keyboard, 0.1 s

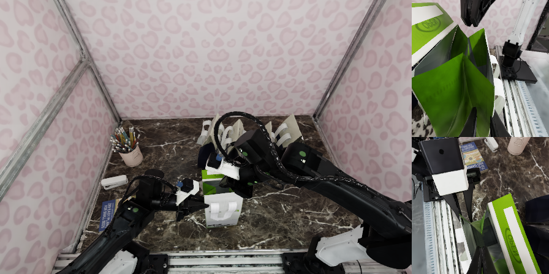R 41 574 287, -62 77 12, 20 0 98, 0. L -17 661 263, 97 26 5, 8 -11 -99, 17. Camera 879, -2 77 63, 100 2 0

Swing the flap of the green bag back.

R> d1 f4 w4 q2 L> f2 w2 i2 z5
